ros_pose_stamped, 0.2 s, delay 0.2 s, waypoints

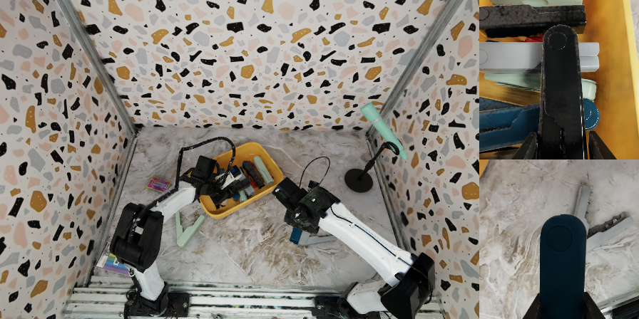R 229 -155 186, 26 -14 -96, -39 -92 3, 30. L 382 94 93, 32 -51 -80, -85 -53 -1, 40. Camera -90 33 986, 57 2 -82, 2 -100 -1
right_pose: {position: {x: 0.2295, y: -0.1550, z: 0.1863}, orientation: {x: 0.970, y: -0.193, z: 0.140, w: 0.043}}
right_gripper: {position: 0.0297}
left_pose: {position: {x: 0.3825, y: 0.0945, z: 0.0932}, orientation: {x: 0.828, y: -0.461, z: 0.280, w: 0.152}}
left_gripper: {position: 0.0397}

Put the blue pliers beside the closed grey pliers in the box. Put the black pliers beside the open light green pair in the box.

right_pose: {position: {x: 0.3201, y: -0.0993, z: 0.1835}, orientation: {x: 0.967, y: 0.218, z: 0.126, w: -0.027}}
right_gripper: {position: 0.0002}
left_pose: {position: {x: 0.3807, y: 0.0925, z: 0.1215}, orientation: {x: 0.825, y: -0.468, z: 0.275, w: 0.158}}
left_gripper: {position: 0.0405}
